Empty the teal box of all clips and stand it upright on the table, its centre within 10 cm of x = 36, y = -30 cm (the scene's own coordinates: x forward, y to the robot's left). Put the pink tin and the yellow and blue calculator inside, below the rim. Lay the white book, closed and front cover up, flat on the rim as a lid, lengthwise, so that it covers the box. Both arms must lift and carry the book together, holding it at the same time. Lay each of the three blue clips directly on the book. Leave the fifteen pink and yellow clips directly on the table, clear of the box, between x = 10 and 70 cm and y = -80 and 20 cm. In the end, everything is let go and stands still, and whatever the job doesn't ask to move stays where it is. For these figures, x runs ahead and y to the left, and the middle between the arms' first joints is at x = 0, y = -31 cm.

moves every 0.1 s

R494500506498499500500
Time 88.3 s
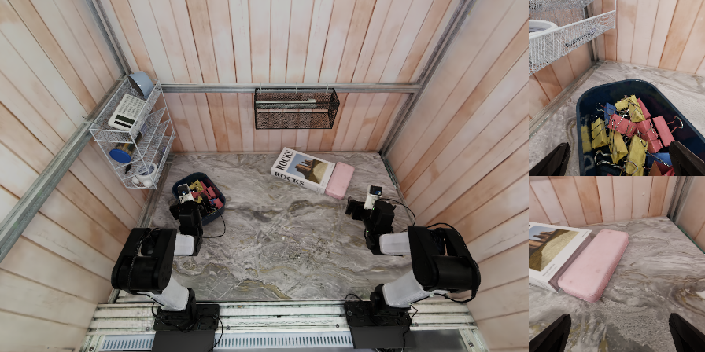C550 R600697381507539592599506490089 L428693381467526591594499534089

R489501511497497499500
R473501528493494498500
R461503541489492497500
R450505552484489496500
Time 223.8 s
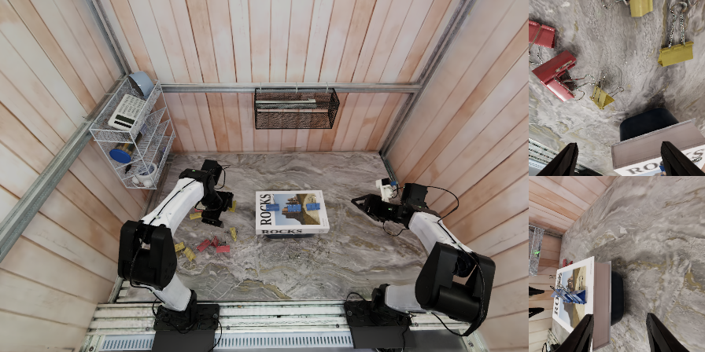C550 R587683367440554559568573503047 L468688356522597508536484592074

L474490481517541520500
L474490482518542520500
L475488485518542520500
L476487487519543520500
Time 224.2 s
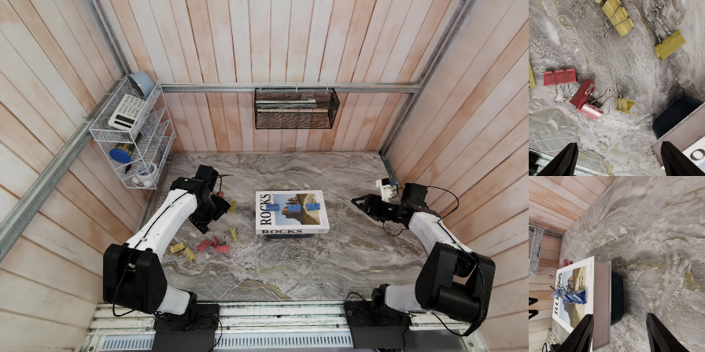C550 R587683367440554559568573503047 L462686350511598517567480572074

L476487489520543520500
L477488490520543521500
L478487492521542520500
L479486495521542520500
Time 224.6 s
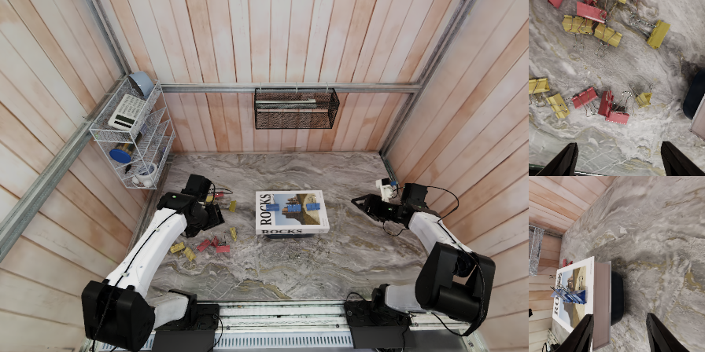C550 R587683367440554559568573503047 L455681342504595532594485530074

L480488498519537518500
L482489501517532516500
L488492503514525513500
L492495505511519509500
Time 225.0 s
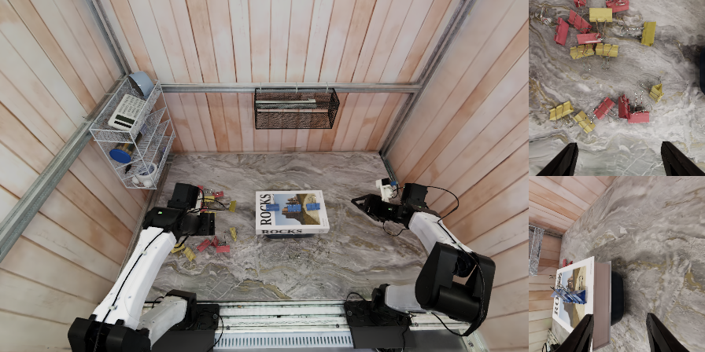C550 R587683367440554559568573503047 L449679340503590543600496501074

L496496506509512506500
L497498508507507503500
L499498508506504502500
L499498508506503501500
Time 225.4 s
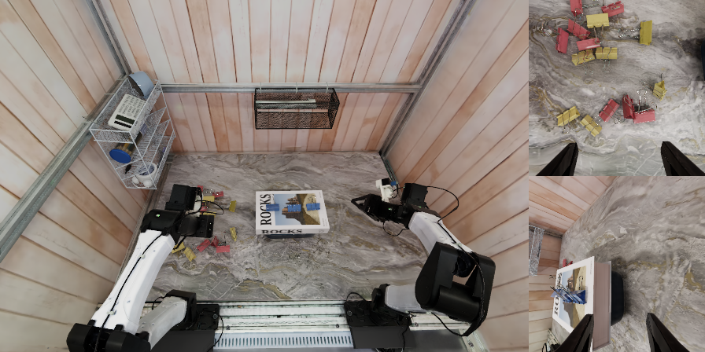C550 R587683367440554559568573503047 L448678340503590544600500494074

L500499507506502500500
L500499507505501500500
L500498506505501500500
L500497506504500500500
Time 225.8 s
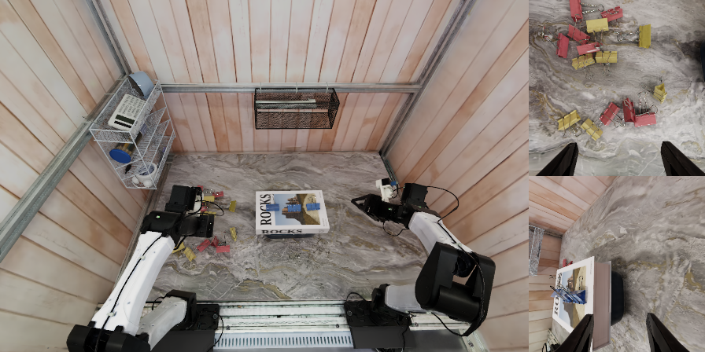C550 R587683367440554559568573503047 L448678341503588547600500492074

L500498503
hold
hold
hold
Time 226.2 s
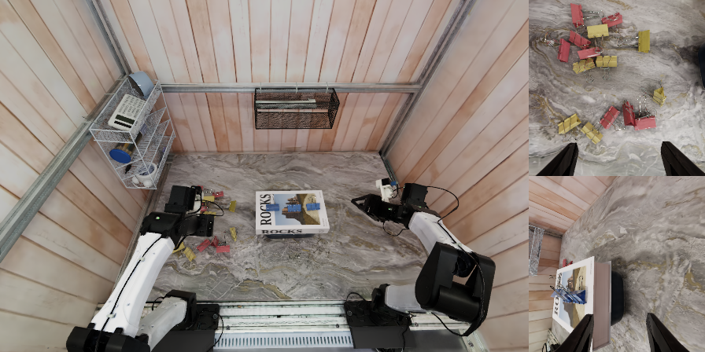C550 R587683367440554559568573503047 L448678342504587549600500492074

hold
hold
hold
hold
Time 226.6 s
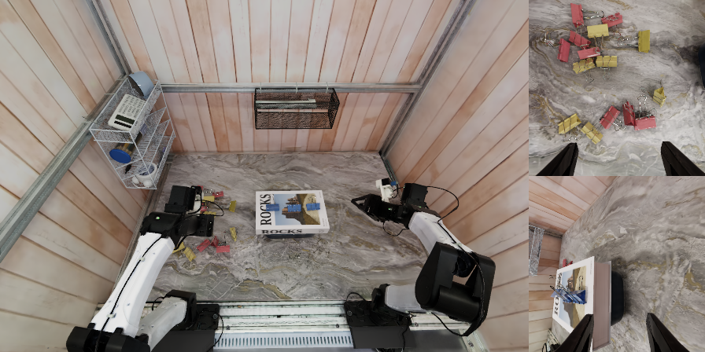C550 R587683367440554559568573503047 L448678342504587549600500492074

hold
hold
hold
hold
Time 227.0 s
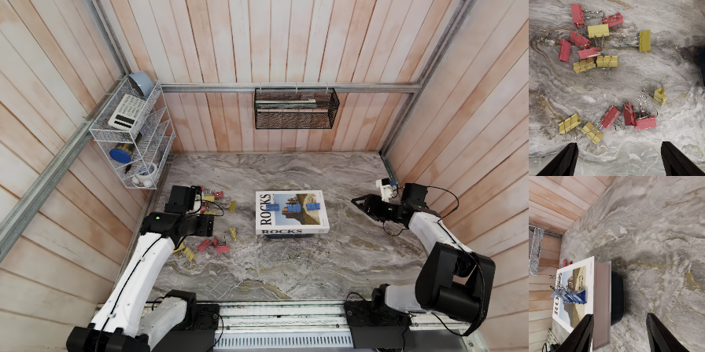C550 R587683367440554559568573503047 L448678342503587549600501492074

hold
hold
hold
hold
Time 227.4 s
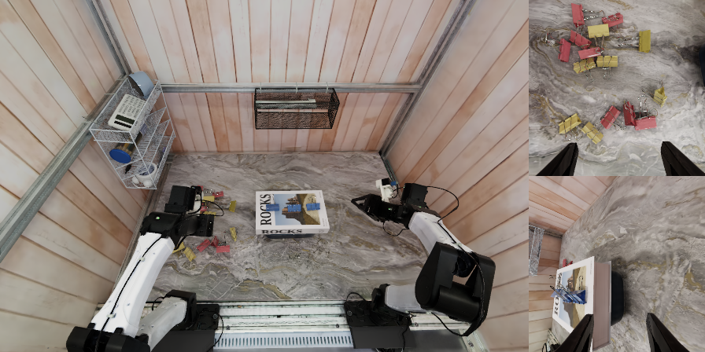C550 R587683367440554559568573503047 L448678342503587549600501492074

done
